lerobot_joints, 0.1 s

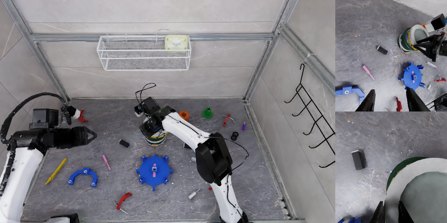R joints 39 124 109 -46 -2 -3, 415 35 124, 35 32 -88, 67 -75 -1, 19. L joints 4 68 71 -58 27 -7, 298 251 249, 53 -42 -74, -9 -89 44, 44. Camera -120 -51 885, 65 -1 -76, -2 -100 0
{"right_j1.pos": 39.4, "right_j2.pos": 123.7, "right_j3.pos": 109.2, "right_j4.pos": -45.8, "right_j5.pos": -1.8, "right_j6.pos": -2.7, "right_grip.pos": 22, "left_j1.pos": 3.7, "left_j2.pos": 68.4, "left_j3.pos": 71.1, "left_j4.pos": -57.9, "left_j5.pos": 26.7, "left_j6.pos": -6.9, "left_grip.pos": 49}

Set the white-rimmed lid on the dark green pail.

{"right_j1.pos": 39.7, "right_j2.pos": 125.1, "right_j3.pos": 111.3, "right_j4.pos": -45.5, "right_j5.pos": -1.9, "right_j6.pos": -3.5, "right_grip.pos": 9, "left_j1.pos": 3.7, "left_j2.pos": 68.4, "left_j3.pos": 71.1, "left_j4.pos": -58.0, "left_j5.pos": 26.7, "left_j6.pos": -6.9, "left_grip.pos": 48}
